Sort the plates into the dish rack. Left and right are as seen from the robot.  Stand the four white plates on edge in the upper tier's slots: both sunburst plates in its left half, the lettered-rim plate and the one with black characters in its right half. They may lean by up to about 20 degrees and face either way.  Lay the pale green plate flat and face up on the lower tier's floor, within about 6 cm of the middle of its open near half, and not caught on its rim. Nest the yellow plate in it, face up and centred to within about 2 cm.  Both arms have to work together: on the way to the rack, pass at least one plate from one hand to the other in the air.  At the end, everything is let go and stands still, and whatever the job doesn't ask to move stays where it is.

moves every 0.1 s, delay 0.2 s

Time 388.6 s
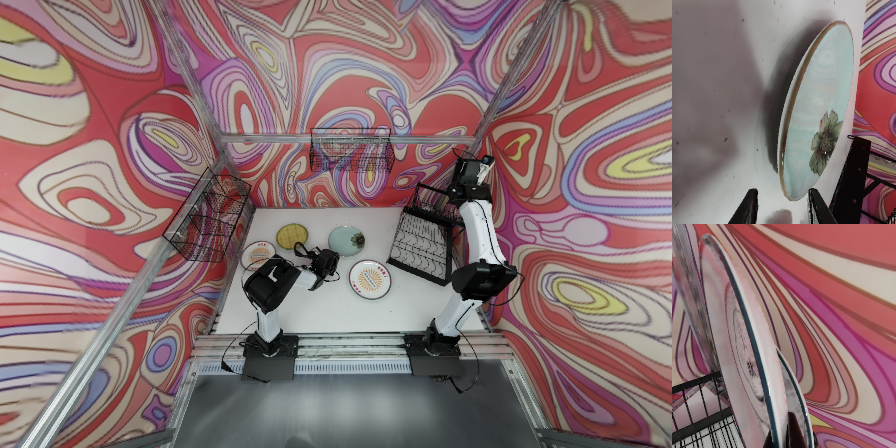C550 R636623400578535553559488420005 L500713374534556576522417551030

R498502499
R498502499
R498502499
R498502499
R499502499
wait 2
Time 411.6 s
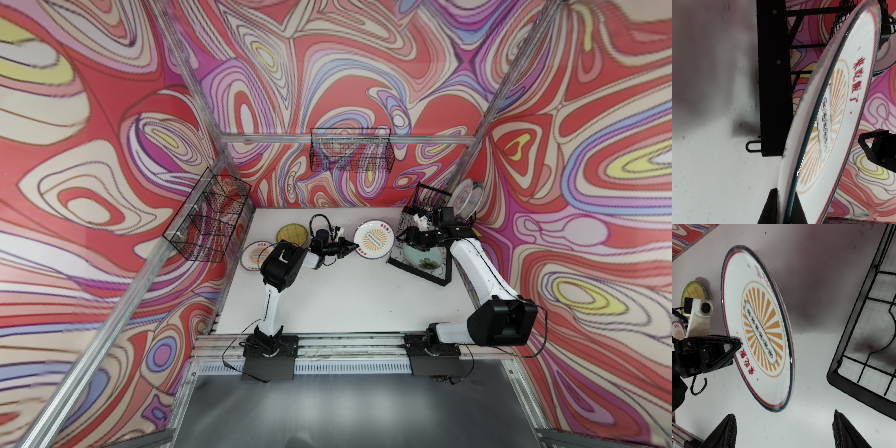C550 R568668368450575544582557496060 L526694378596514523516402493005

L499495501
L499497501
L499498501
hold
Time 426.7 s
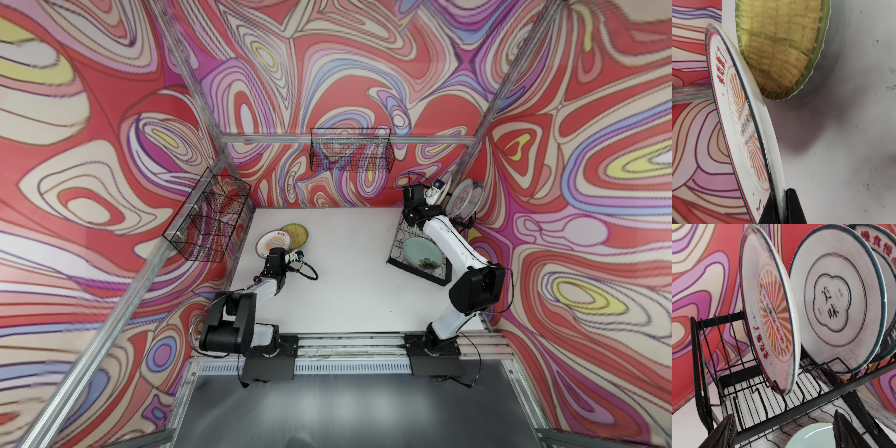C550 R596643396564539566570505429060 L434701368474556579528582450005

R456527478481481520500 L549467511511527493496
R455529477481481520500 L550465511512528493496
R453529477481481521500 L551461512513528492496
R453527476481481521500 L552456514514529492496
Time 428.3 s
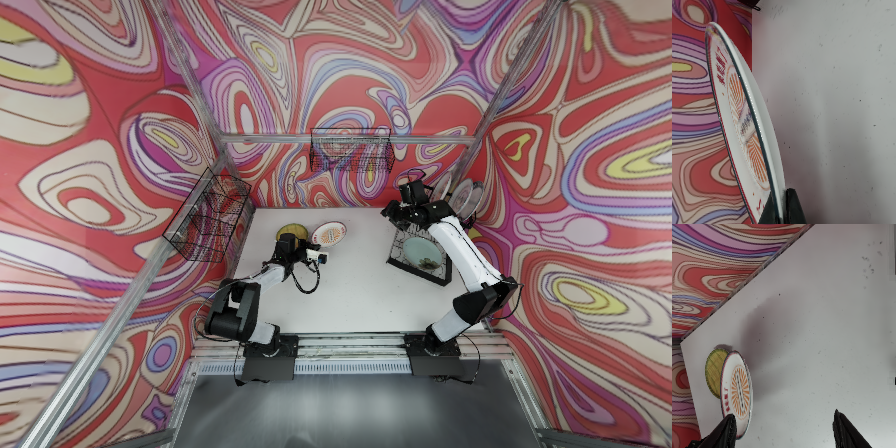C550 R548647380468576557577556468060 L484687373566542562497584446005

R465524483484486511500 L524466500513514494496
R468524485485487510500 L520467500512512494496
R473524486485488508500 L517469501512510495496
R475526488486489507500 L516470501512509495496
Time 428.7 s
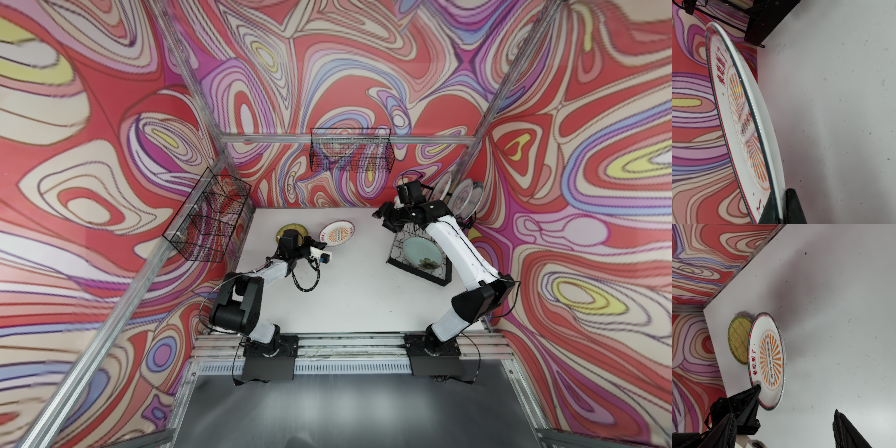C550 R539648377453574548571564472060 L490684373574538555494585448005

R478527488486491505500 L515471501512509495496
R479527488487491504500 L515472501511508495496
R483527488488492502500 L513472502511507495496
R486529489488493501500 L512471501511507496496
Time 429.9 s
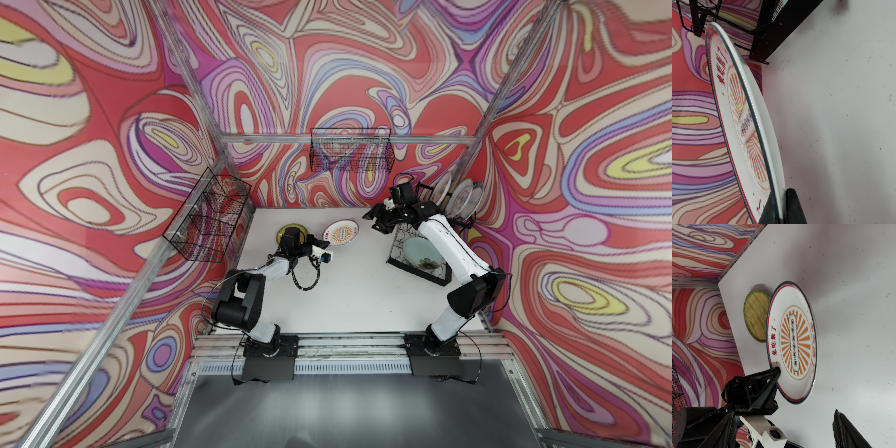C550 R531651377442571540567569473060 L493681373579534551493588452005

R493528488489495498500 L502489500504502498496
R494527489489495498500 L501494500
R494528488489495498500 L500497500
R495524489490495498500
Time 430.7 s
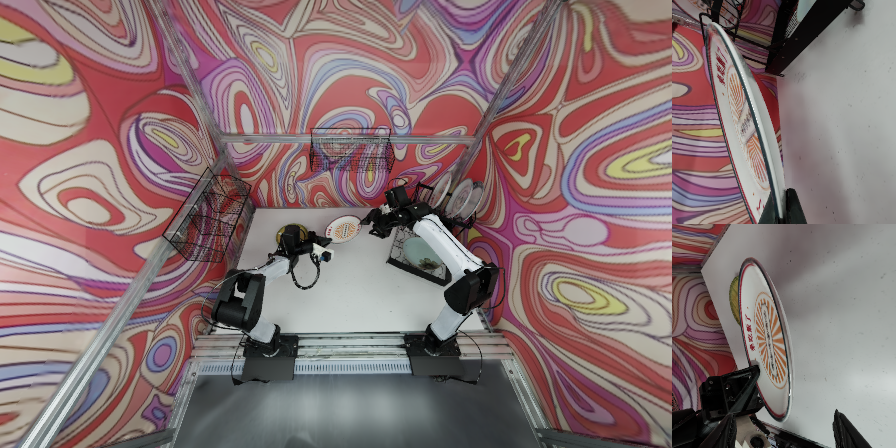C550 R529659374442576530569565469060 L495677374582529550494590458005

R501498500
R501498500
R501497500
R501497500
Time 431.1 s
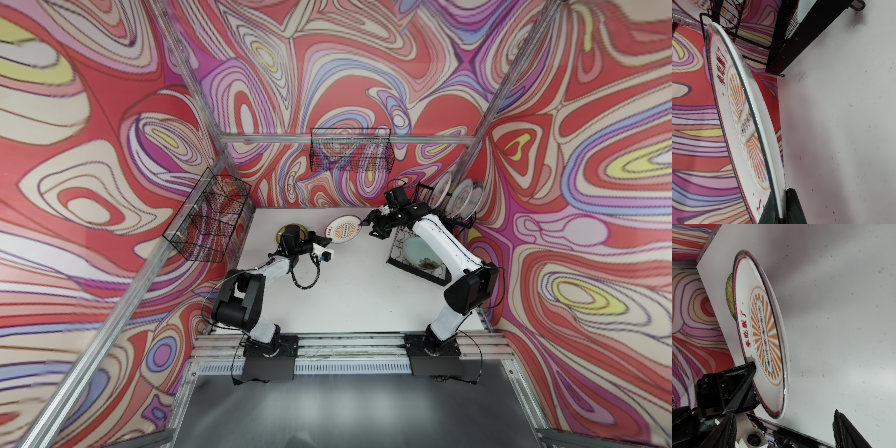C550 R529659374442576529569565469060 L495677374582528550494591458005

R501498500
R501498500 L499502500
R501498500 L499502500
R501497500
R501497501
R501497501
R501497501
R501497501
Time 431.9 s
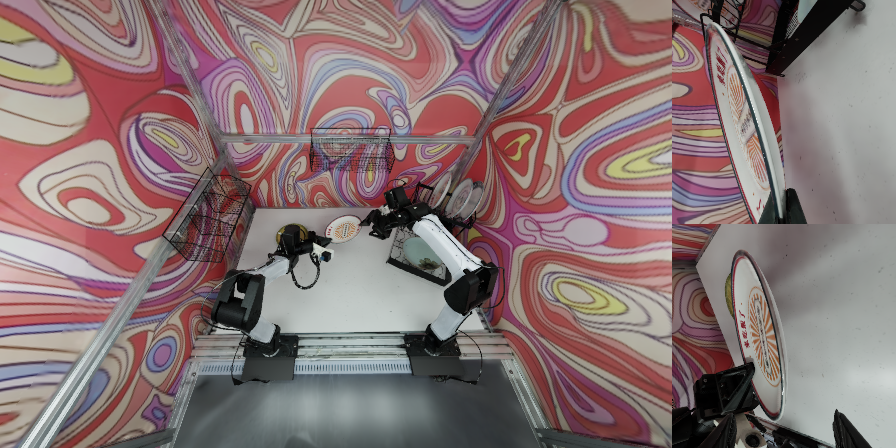C550 R529659374442576529569565469060 L495677374582529550494590458005

R501497501
R500498501
R500498501
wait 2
R495505507
R490512512501501498500
R485519513
R481527513498500497500
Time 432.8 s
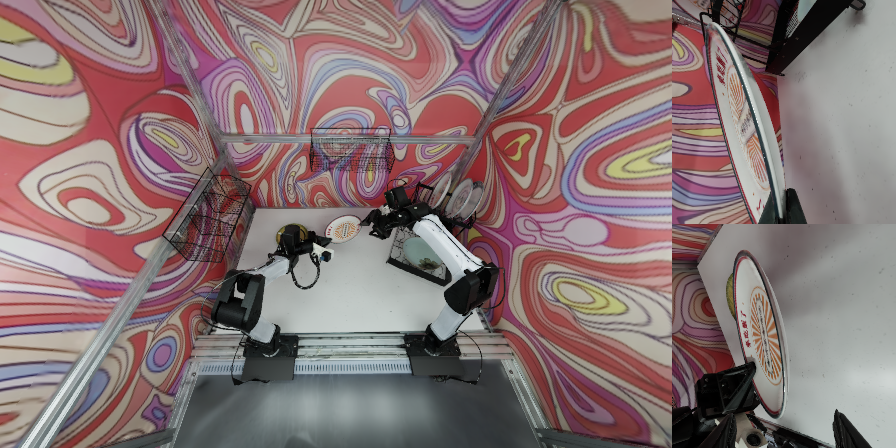C550 R529658375442575531569566470060 L495677374582529550494590458005

R483530512496500498500
R487531510495501498500
R491524508496501499500
R493521505497501499500
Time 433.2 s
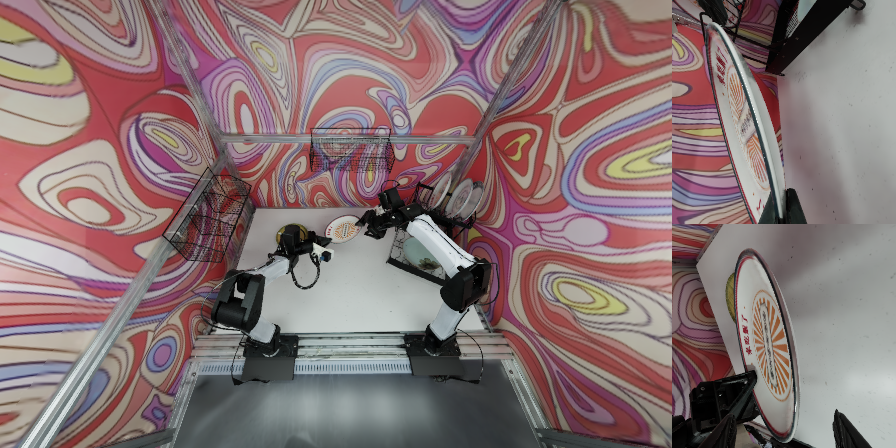C550 R524663377442576530570565471060 L495677374582529550494590458005

R493519504497501499494
R494520503496501498494
R495518503496501498486
R496518503496501498489
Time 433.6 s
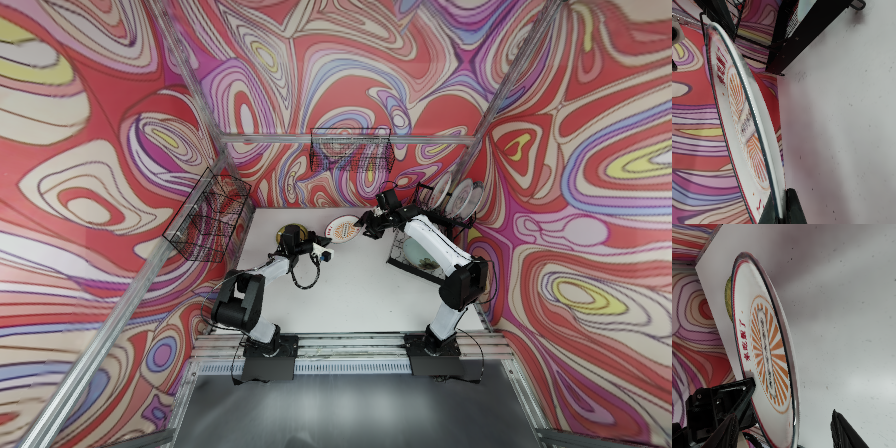C550 R523664377442576531570565471052 L495677374582529550494590458005

R496518503496501498483
R496517503496501499488
R496515502496500499483
R498510501497500499489
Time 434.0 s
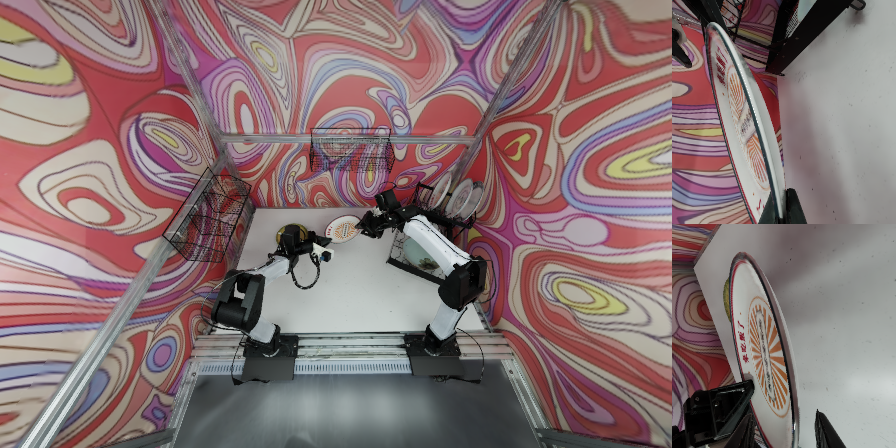C550 R523667378443577530571564470030 L495677374582529550494590458005

R499504500499500500483
R500500499500500500488
R500499499500500500484
R500499499500500500489
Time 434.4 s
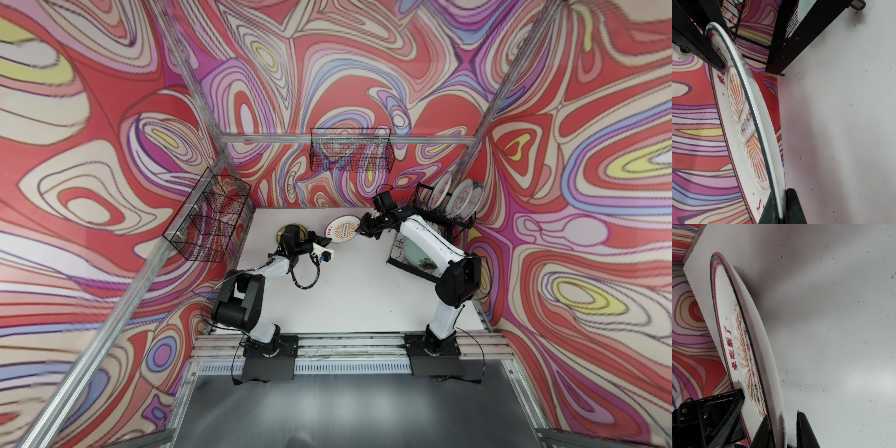C550 R522669378444578528571563468011 L495677374582529550494590458005

R501499499500500500495
R501500499500500500495
R501500499500500500495 L500500499501500500520
L500500499500500500520
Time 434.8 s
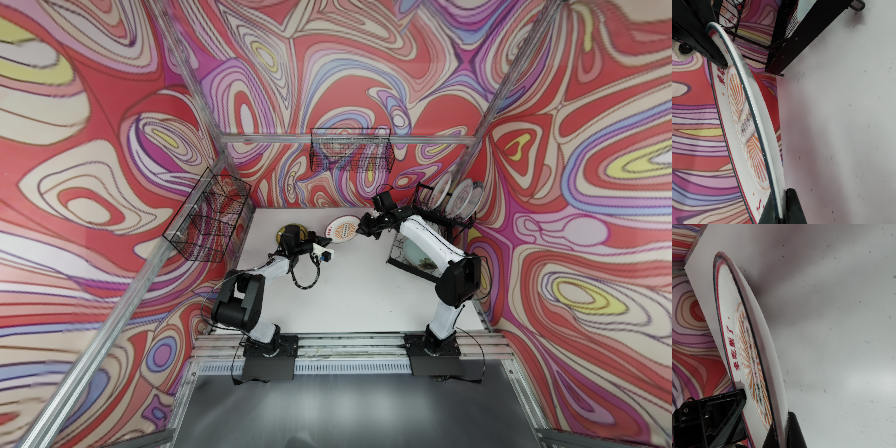C550 R522669378443577528571563468006 L495677374582529550494590457005

L499503495499502501515
R501498500 L499507491497503501500
R503499500501500498496 L486503489498500502500
R506501500501501496496 L473499488499497502500
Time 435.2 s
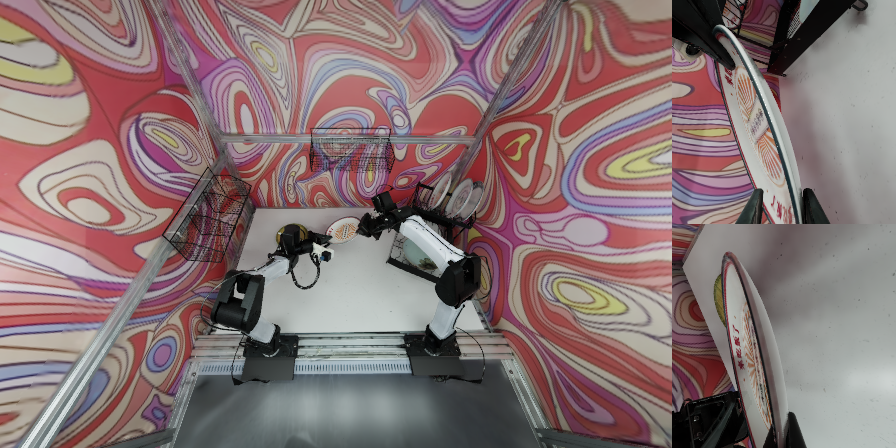C550 R522669378443578528571563468005 L495676374582528550494591458024

R515498502502504493496 L460502493499488504506
R524495504503507490496 L455507500499481505506
R533485507506509488496 L461523504496477507500
R535472512510510489496 L466542507491474508500
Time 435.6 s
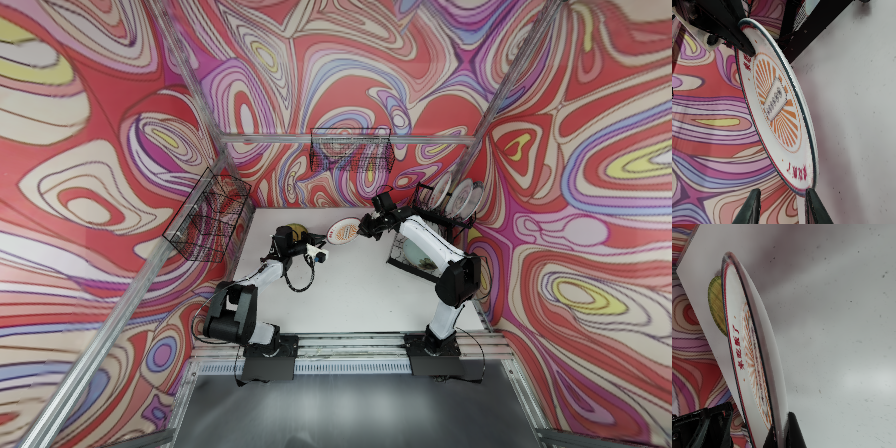C550 R526672377452583528575555463005 L484669371575525561498594465029

R538460516513511490496 L468552510488472509500
R541449519516512491496 L468551511488470509500
R542444518518513491496 L468547511489469509500
R542445516517513491496 L468546509490469508500
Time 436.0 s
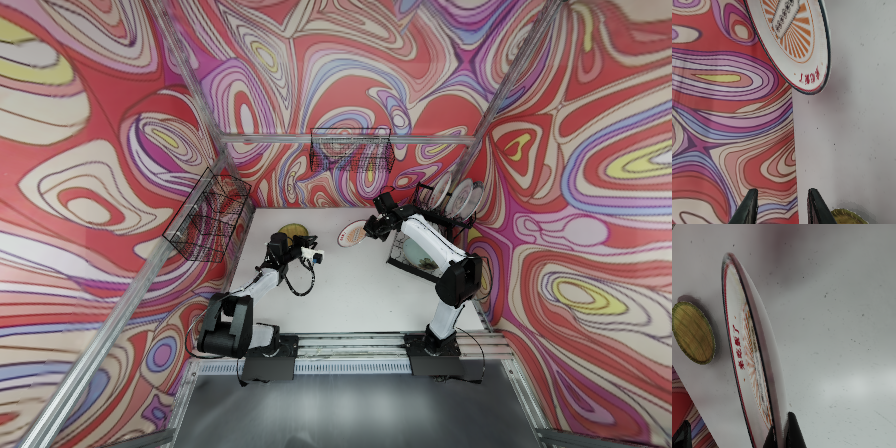C550 R536671379467588534578546458005 L477677373559531574499592462029

R542448515517513490496 L467546509490468508500
R543450515516513489496 L466547508490468508500
R544451515516513489496 L467547508490468508500
R545449515517513489496 L466547507490468508500
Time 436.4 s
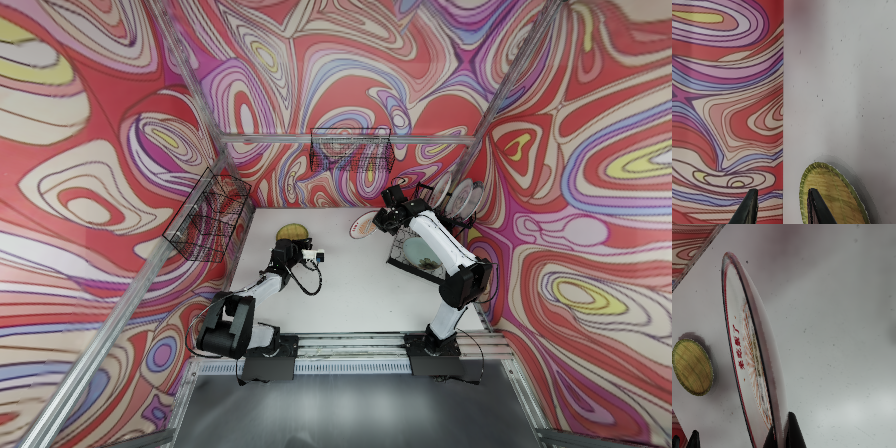C550 R547663383482587545579541453005 L470684376536536586504591460029

R545448515518513488496 L466547506491468509500
R546447515518514487496 L465548505492468509500
R545443515519514487496 L464553501491469510500
R545441516520514486496 L463555498490469510500
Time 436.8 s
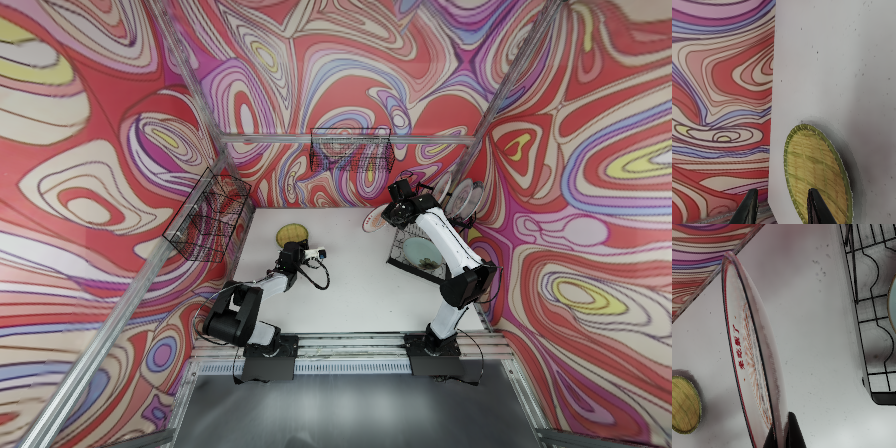C550 R558655386498585553578534448005 L464693379509541591509590458029

R536451514517511489496 L469545495491476508500
R535453514517510489496 L476540496492480507500
R535453516517510488496 L482535498493482507500
R533454516517510488496 L488534499492485506500
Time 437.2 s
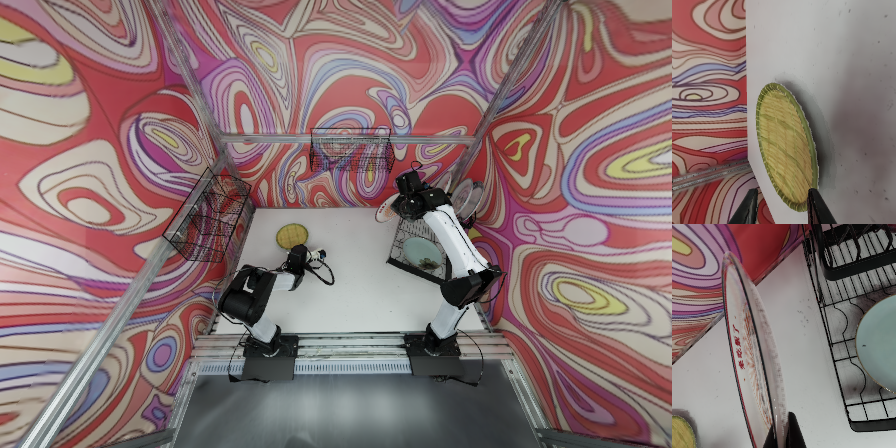C550 R567645389512577562577532445005 L457704380487546588513589456029

R533449519519510487496 L488527500493484505500
R533448520519510486496 L487521500494482505500
R531451520518510487496 L487521498493482505500
R533448520519510486496 L487523495491482505500
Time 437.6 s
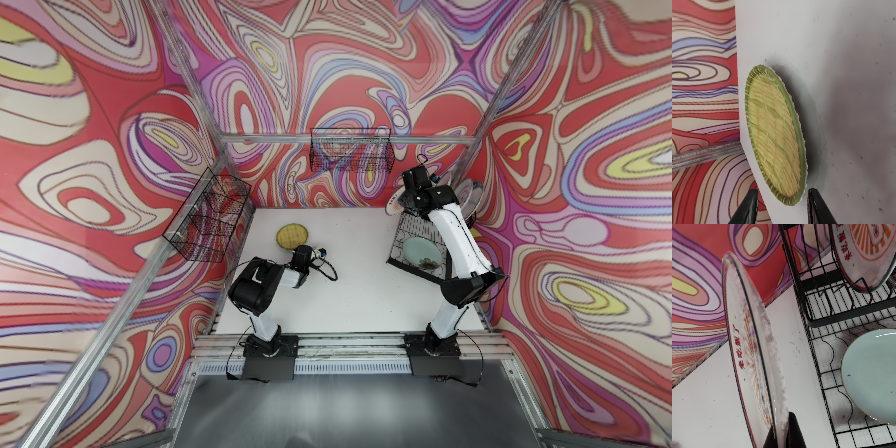C550 R575635392524568569578529444005 L456707383475546585518589458029

R535445520520511484496 L485524491489482504500
R531449518519510486496 L485524490489484505500
R535449518519511484496 L488524491490487505500
R540450518517512482496 L490525491490489505500
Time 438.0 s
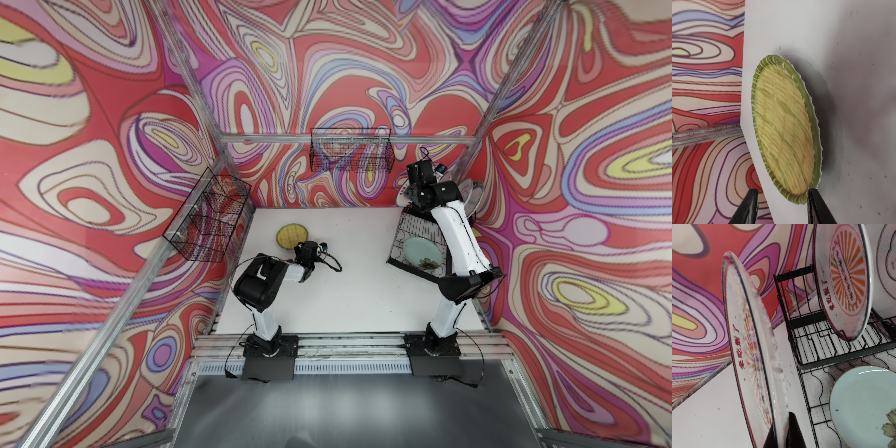C550 R582626396536557573579523443005 L456705386465546582525589461029

R545455519515514480496 L492526491490492505500
R548460519513516479496 L493526492491494505500
R544472517509516480496 L493527490491495506500
R538480515506515483496 L492527490490496506500
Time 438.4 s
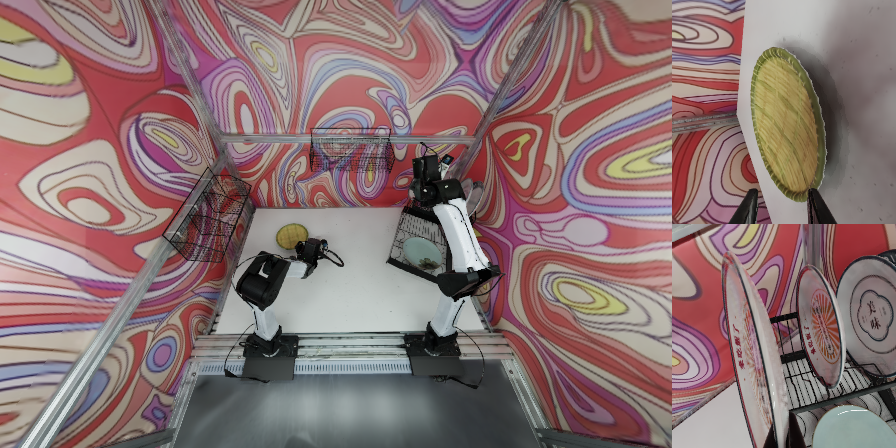C550 R592621401551546573578511439005 L455706386460547579529588462029

R528482511506512488496 L493524490491496506500
R522485509506510490496 L492522491491497506500
R518483506507509492496 L492522490491497506500
R517483505508509494496 L492523490491497506500
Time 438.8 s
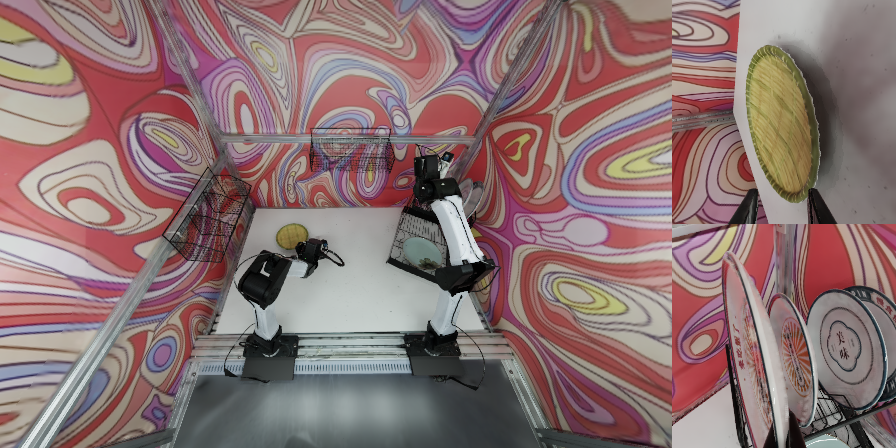C550 R599623405562541567574495433005 L455707386459547578529588462029

R515485505508508495496 L493519490492497505500
R514489506508508496496 L495512493495498504500
R512489505508507496496 L498504497498499502500
R512490505507507496496
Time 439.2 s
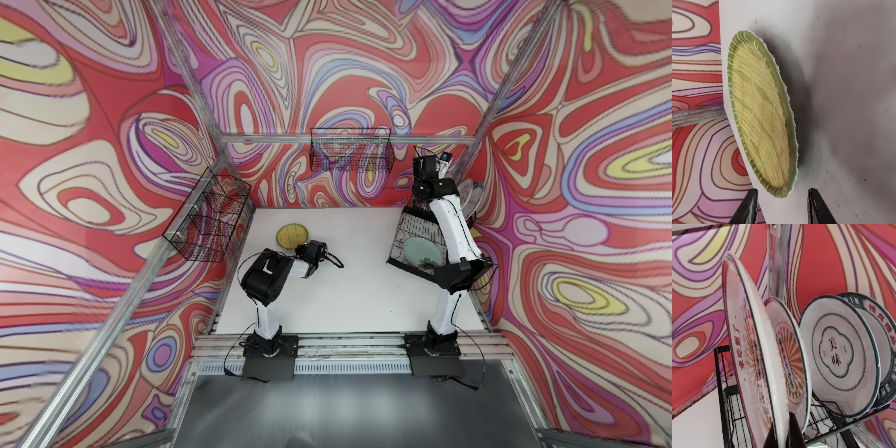C550 R601624406565539565573491432005 L454712384455551574526586456029

R512489505507507497496
R511487504508507497496
R511487504508507498496
R511485503509507498496
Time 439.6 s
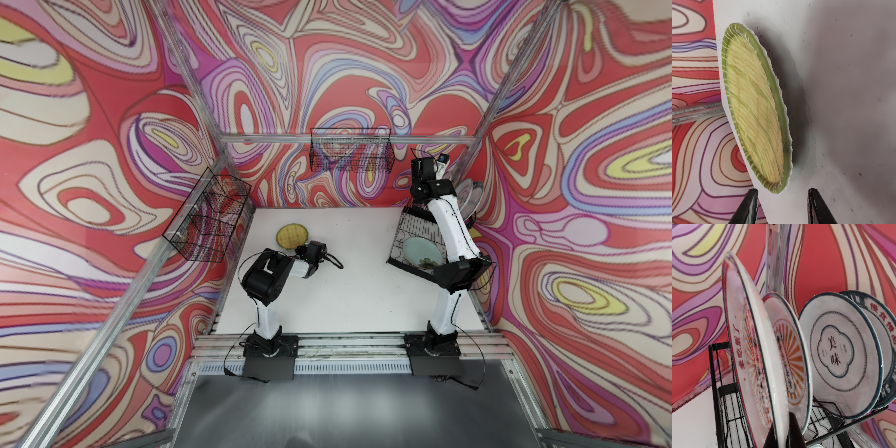C550 R601627407567539563572488432005 L453713384455551573525586456029

R511484503509507498496
R511483502509507498496
R511482502510506498496
R511481502510506499496
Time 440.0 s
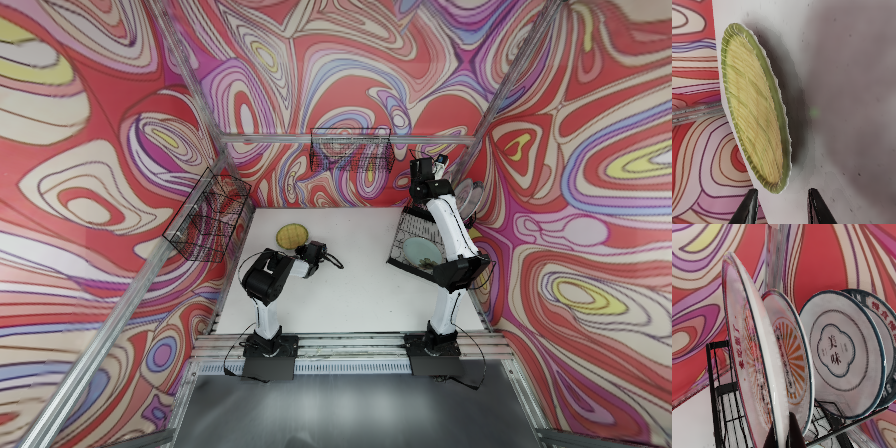C550 R601627407567539563572487431005 L453713384455551573525586456029

R510481501510506499496
R509482500509506499496
R506485500508504500496
R503489501506502500496
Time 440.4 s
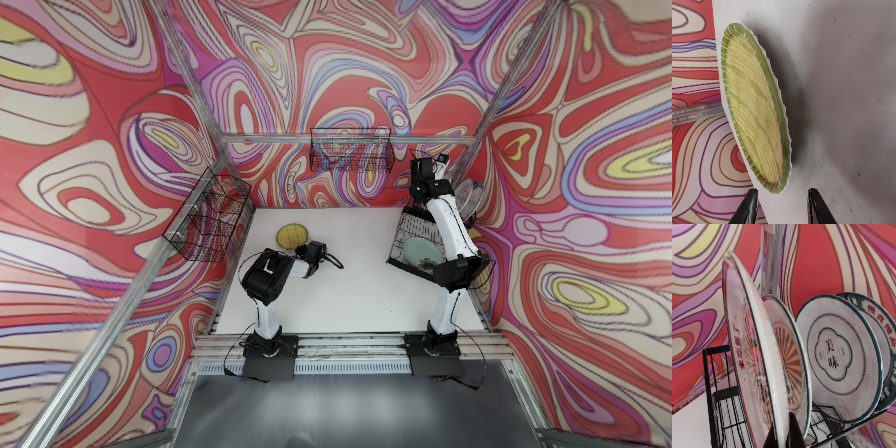C550 R603625407570535562569489428005 L453713384455551573525586456029

R501496501503501501496
hold
hold
R499502500
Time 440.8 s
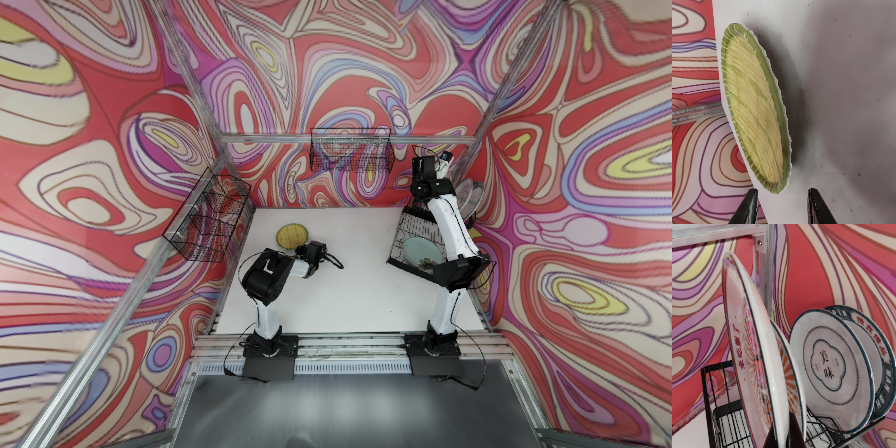C550 R604622408571533562567492426005 L453713384455551573525586456029

R499503500
R499503500
R499504500
R499504500
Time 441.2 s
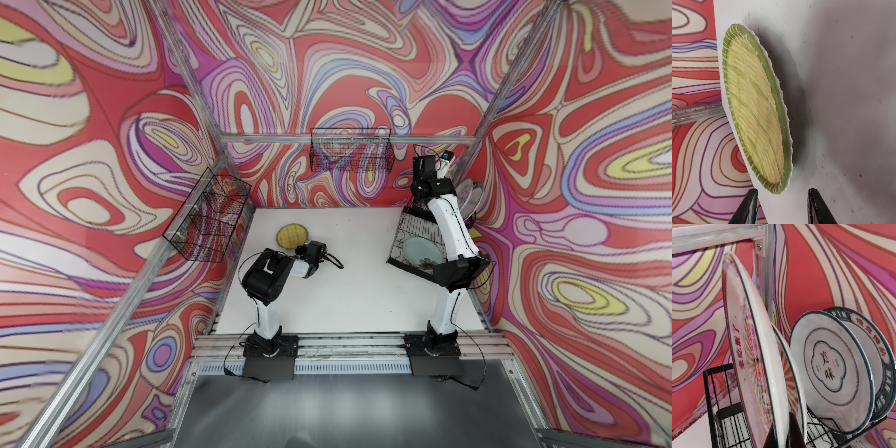C550 R604622408571532562567493426005 L453713384455551573526586456029

R499503500
R499502500
hold
hold
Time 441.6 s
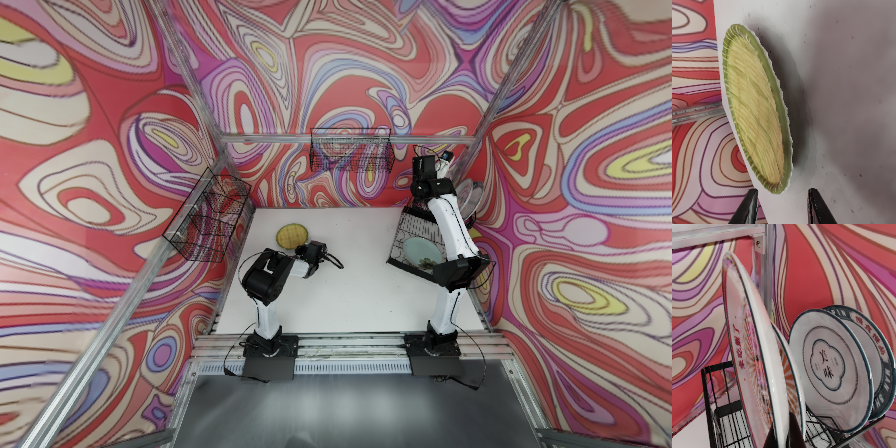C550 R604623407572533562567492426005 L453713384455551573526586456029

hold
R496505505503499501496 L497505508
R492509509506498501496 L495509516
R497520511505499501496 L492513522
R503521507504500501496 L487512525
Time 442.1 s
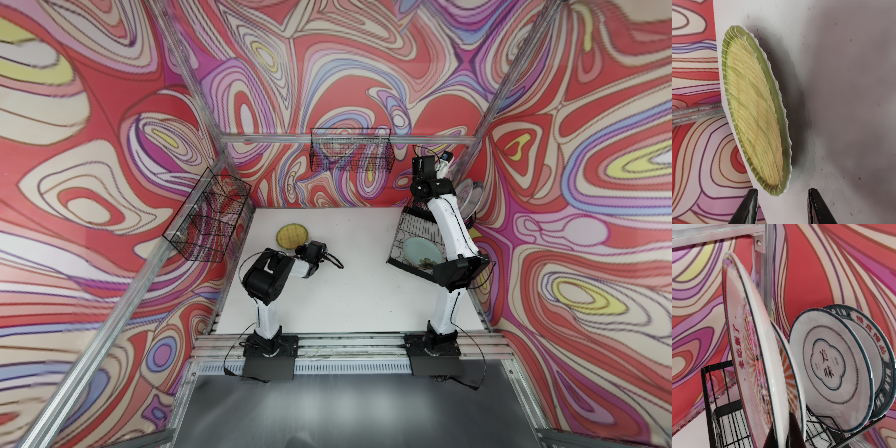C550 R603626409572533561567491426005 L454714385455551573525586456029

R505511502507501501496 L486508521
R504503500509500502496 L488506518
R503498498509500502496 L493502512
R502496499509500502496 L495502508
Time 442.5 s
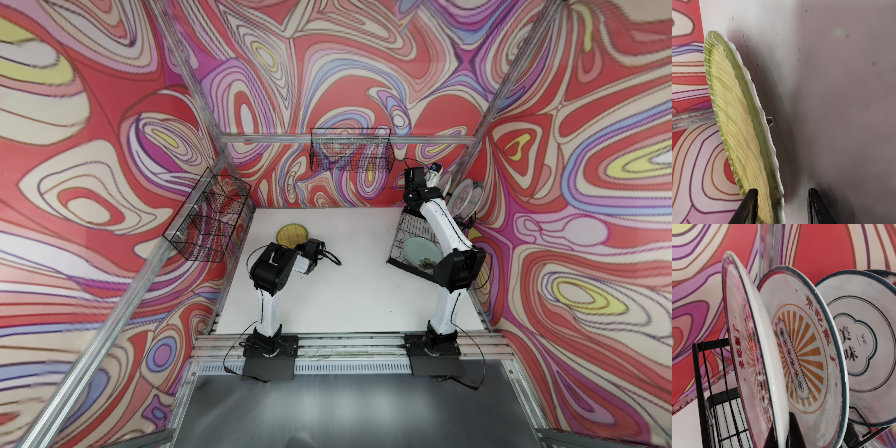C550 R603641412572536559567487427005 L451718391455551573526586456029

R498497499508499501496 L495502504
R495499499507499501496 L495503502
R495498497506499501496 L494503502499500501492
R496497496505499501496 L495503501498500501492
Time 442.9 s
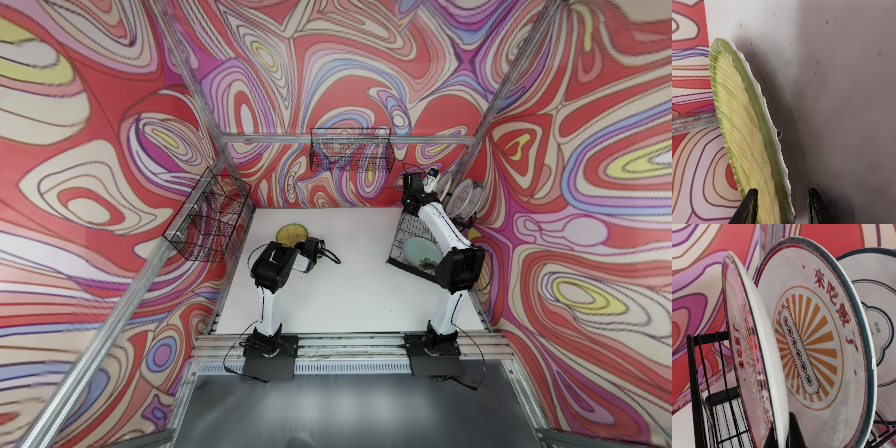C550 R603647414572535560567489427005 L450719393456550574526586457028

R498496494504499500496 L494502501499500501485
R498497493503499500496 L495500501499500501489
R498498494 L495503500497501501483
R498498494 L497505499496502501489
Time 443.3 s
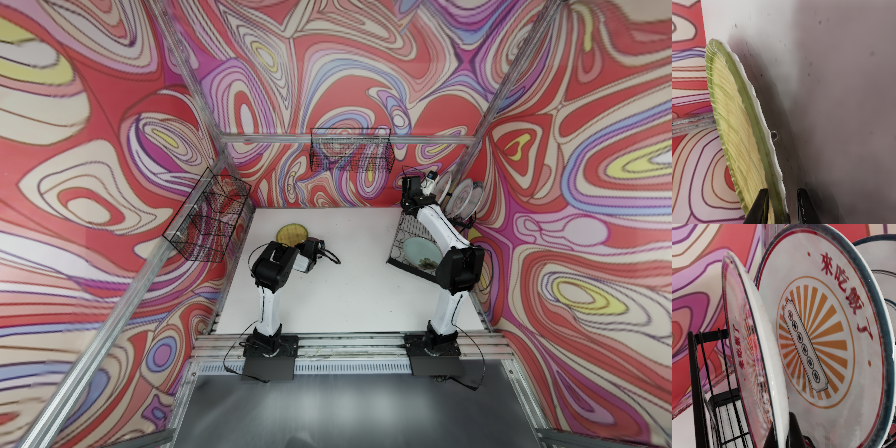C550 R603648414572534561567491426005 L450719393456551574526586456012

R498498493500499500520 L506495499497506499495
R498498492499499500520 L515484499498511497495
R498498492499499500515 L515484499498511497495
R498501489497500500500 L525480495499516495495
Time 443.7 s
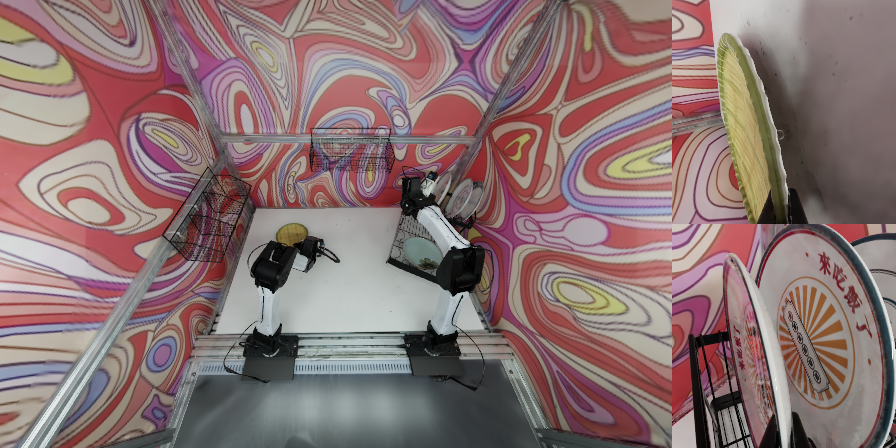C550 R603647414572532561566493426023 L450717395457550575525587457006

R498503485496501499500 L531477491501519494495
R486503478495499501500 L538475488503523492496
R474502472493497502500 L544473490505525491496
R462502467493492507536 L547472492507526490496
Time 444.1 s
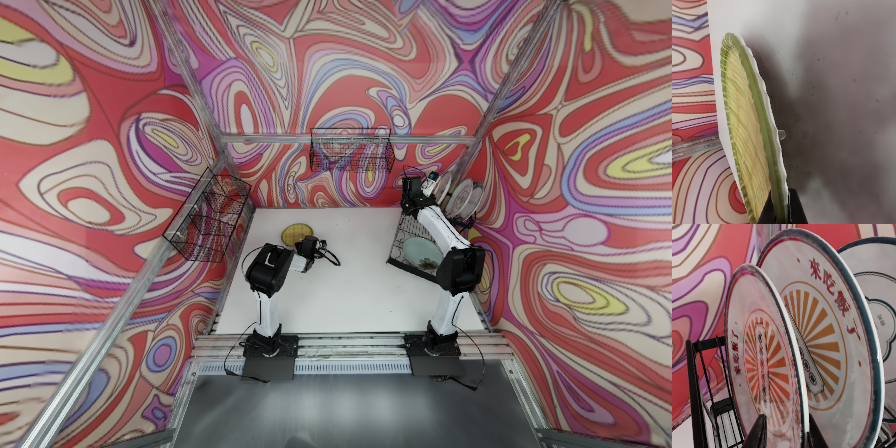C550 R602646412573532561565495424024 L458715392476555580522583449005

R458502465493489511536 L547471493508526490496
R472504472493491510519 L536472496508520492496
R476510471492489514500 L537470496509520491496
R475517471490487518500 L539469495509521490496
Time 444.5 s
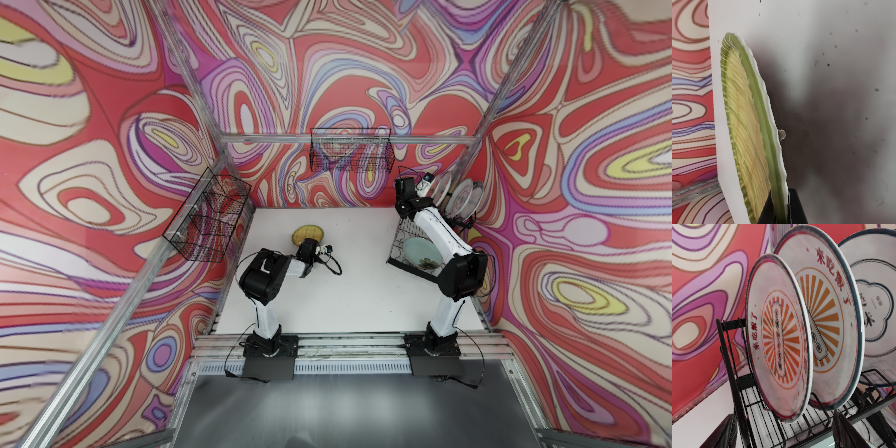C550 R592643406566536566570501429059 L468713389496557582517582445005

R470524468489485522500 L544468492509525489496
R464527466488483524500 L548467490510527489496
R462534466487483525500 L550466489510527488496
R461539467485483525500 L550466488510528488496
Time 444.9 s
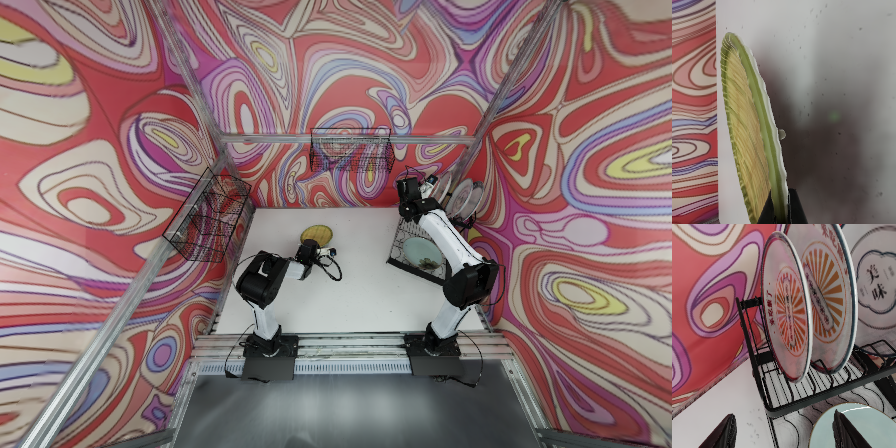C550 R585643399549550572576516437060 L479710386519554582512581443005

R460541467484483525500 L550466487510528488496
R459541467484482525500 L548465485511528487496
R459539466485482525500 L549465484511528487496
R459536465485483526500 L549465482511529487496
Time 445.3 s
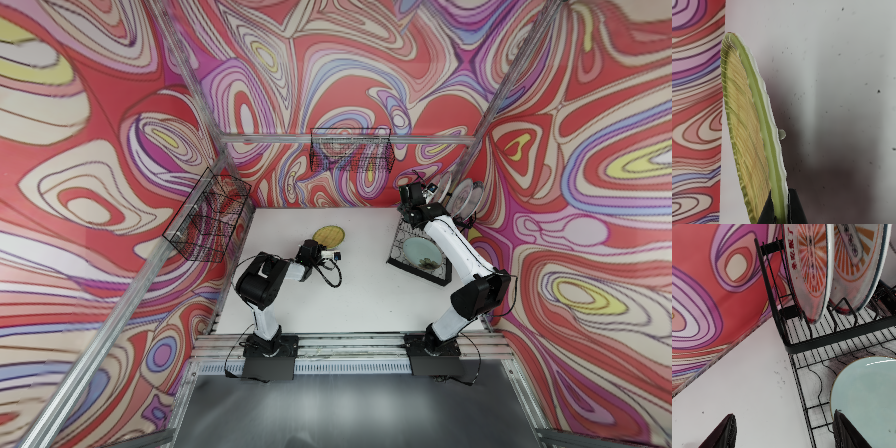C550 R577650393529563572578529444060 L489707384540550577507582443005

R458533466486483526500 L548467482510529488496
R458531466486483527500 L546470482509528488496
R459531466486483527500 L544472485509526489496
R459529467487484527500 L542474487509525489496
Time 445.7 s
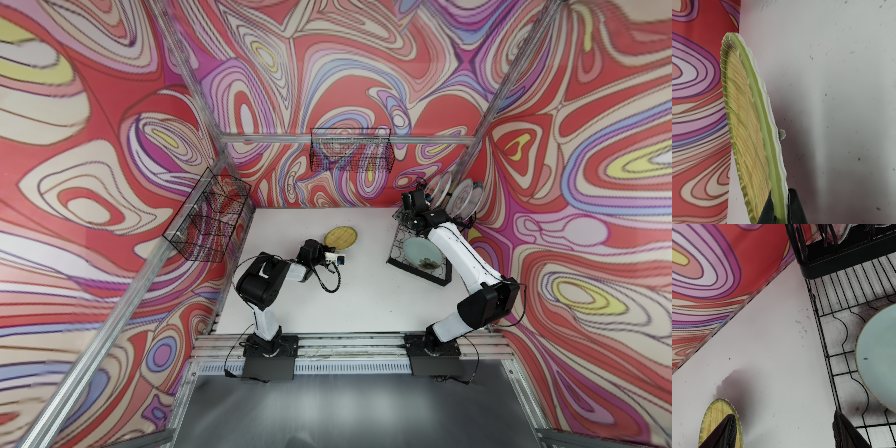C550 R568657385503573568576542451060 L501703379562542566502583444005

R460528468487484526500 L537475489509521490496
R463527468487485526500 L532476490508519491496
R467526470488486524500 L526477491508515493496
R471524472489487521500 L521478493507512494496
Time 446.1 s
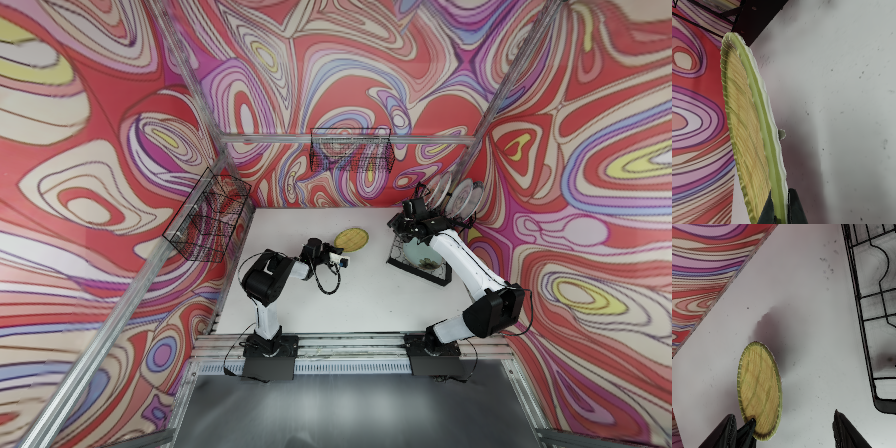C550 R558664378477577559570555454060 L510701376576536554499584446005

R477517477492490516500 L516481494507509495496
R481514480493491513500 L513483496506508495496
R485514482494492510500 L512485496506507496496
R487515482494493509500 L511484497506506496496
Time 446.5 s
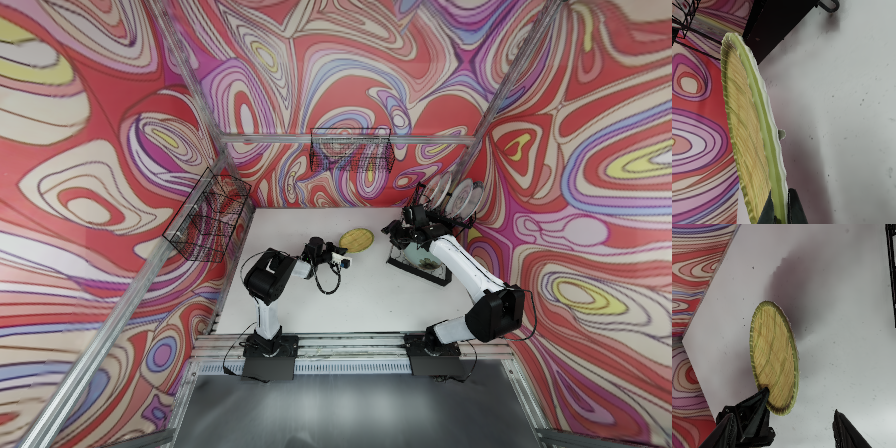C550 R552670374462576552563563454060 L513699375581533549497585448005

R490514483494494506500 L510484498506505496496
R492512484495495505500 L510484498506505496496
R492512485495495504500 L510485498505505496496
R492514485495495504500 L509484498505505497496
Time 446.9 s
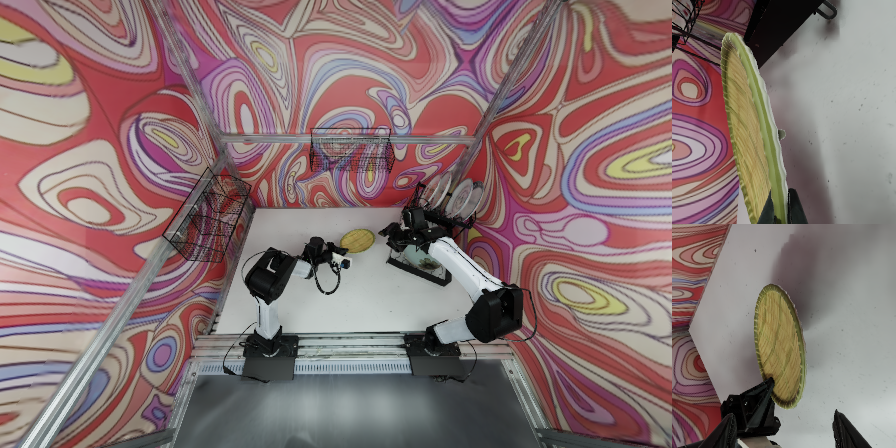C550 R550672373457575550561565455060 L514699375582532548497585448005

R492515485494495503500 L509484498505504497496
R492515486494495503500 L507486498505503497496
R493515486494495502500 L505490498504502498496
R493516486494495502500 L502493499502501499496
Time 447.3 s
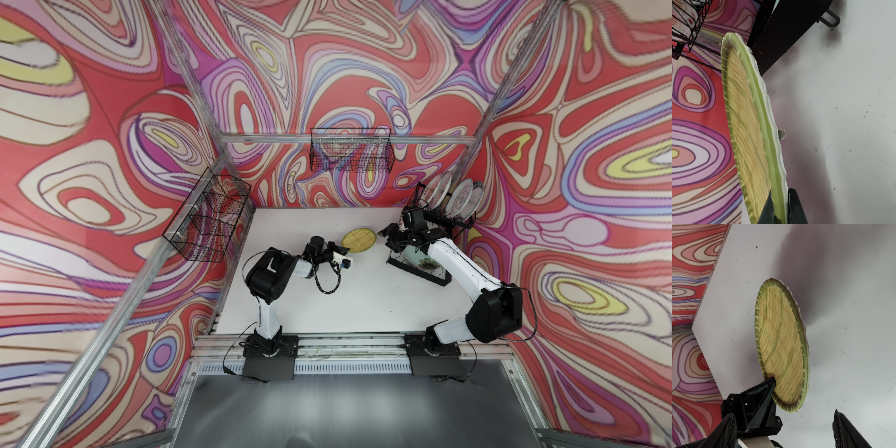C550 R549673373455574550559566454060 L516697375584529546497587450005

R494517485494495501500 L500495500
R494516485493495501500 L499497500
R495516485493495501500 L499497500
R495515485494495501500 L499497501
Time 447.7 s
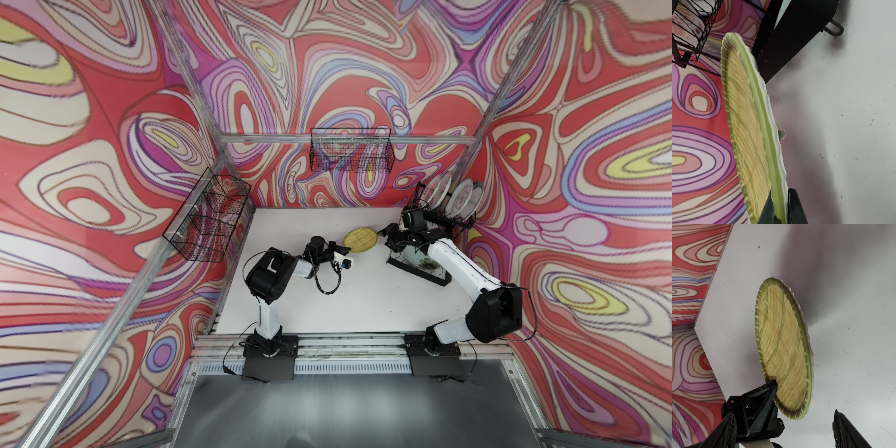C550 R549673373455574550559567455060 L517696374585528545497587451005

R495515485494495501500 L499497501
R496513487494496501500 L499497501
R497507491496496500500 L499498500
R498503494498497500500
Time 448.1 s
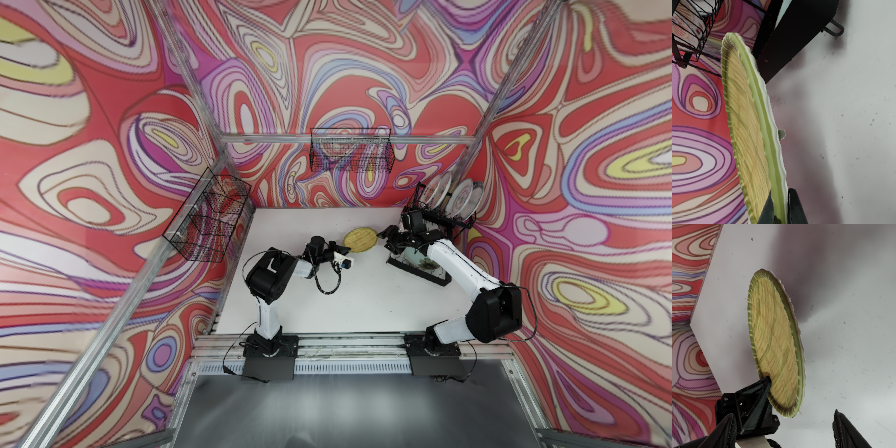C550 R548676371452575546559566453060 L517696375585527546497588452005

R499503496
R500502498 L499502500
R501502498
R501502499
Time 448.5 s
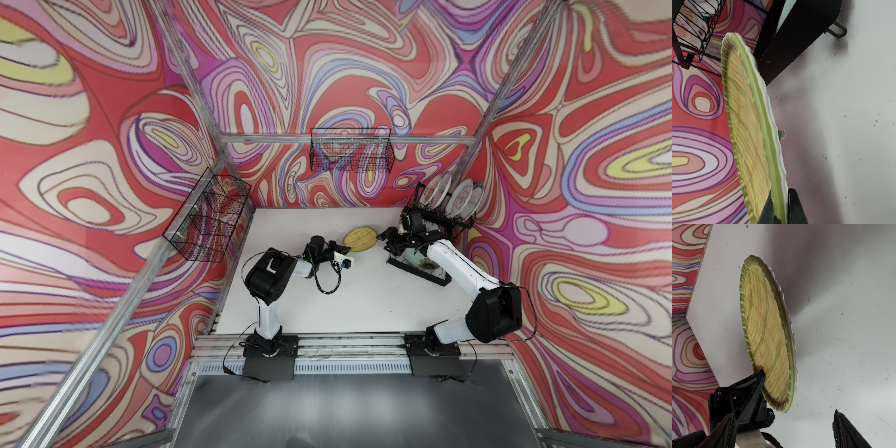C550 R548676370451576544560565454060 L517695374585528545497588452005

hold
hold
hold
hold
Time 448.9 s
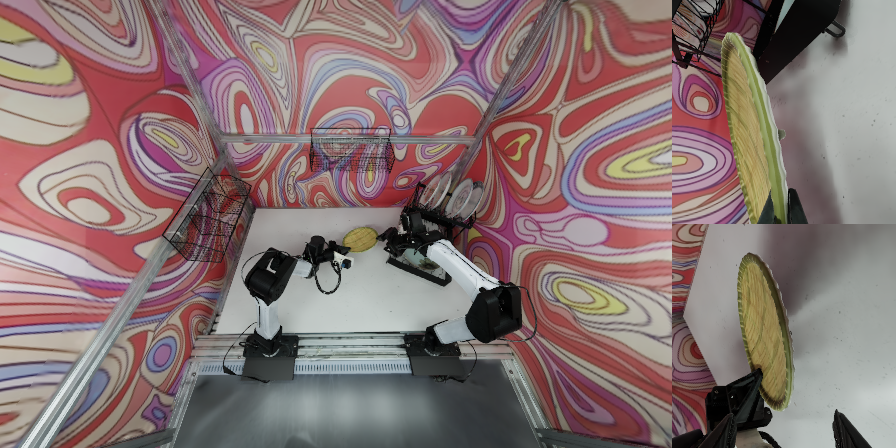C550 R548677369451576543560565454060 L517695374585528545497587452005

R495506508503501501500
R490513516506502503500
R486522518505501503500
R485526519503502503500
R487520517502502502500
R488513515502502502500
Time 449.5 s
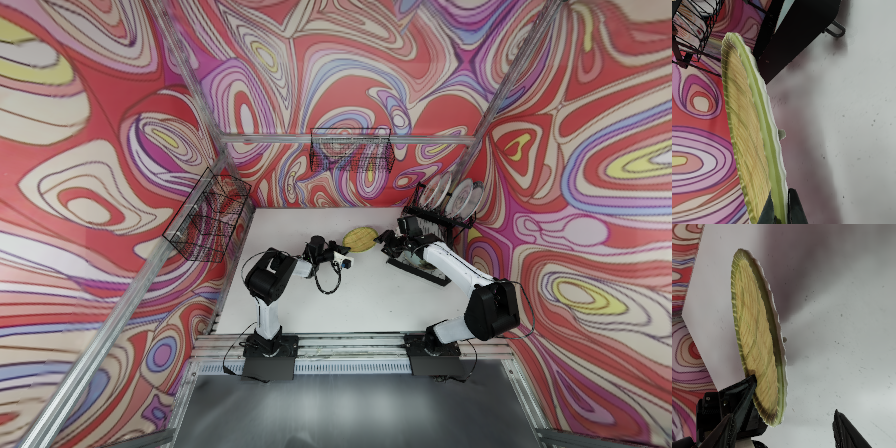C550 R545685371450575543560566455060 L517695374585528545497587452005

R491505513502502502500
R494504512
R496503509501502501494
R497501508501502501494
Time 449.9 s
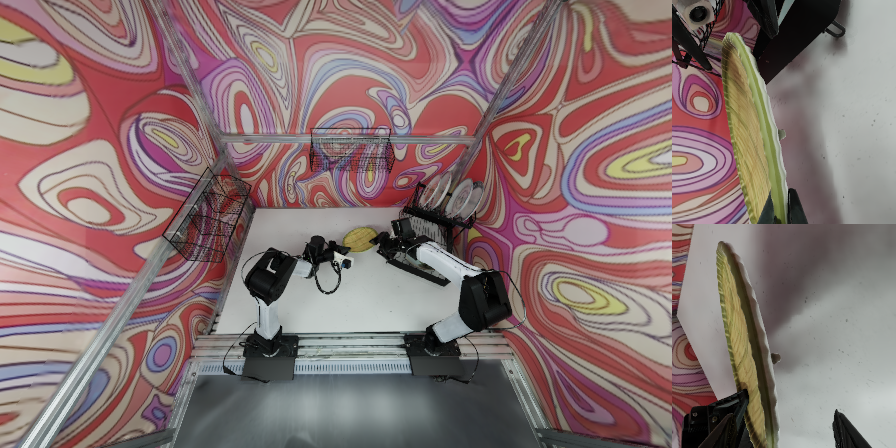C550 R542689373449575543560566455059 L517695374585528545497587452005

R497500507501502500486
R497500507501502501489
R498499507502502501483
R498499507502502501488
